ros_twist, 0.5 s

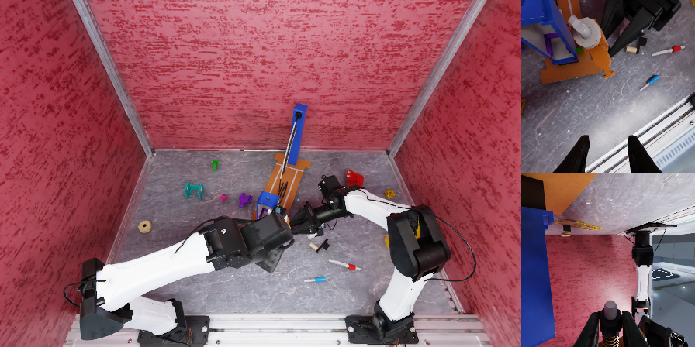R 261 -45 150, -29 91 -30, -96 -29 3, 19. L 154 30 233, 37 -34 -86, -56 -83 8, 35. Camera -127 61 893, 64 -1 -77, 0 -100 1

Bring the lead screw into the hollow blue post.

right_twist: {linear: {x: 0.038, y: -0.013, z: 0.006}, angular: {x: -0.04, y: 0.03, z: -0.12}}
right_gripper: {position: 0.000}
left_twist: {linear: {x: 0.038, y: -0.019, z: -0.026}, angular: {x: -0.38, y: -0.41, z: 0.34}}
left_gripper: {position: 0.036}
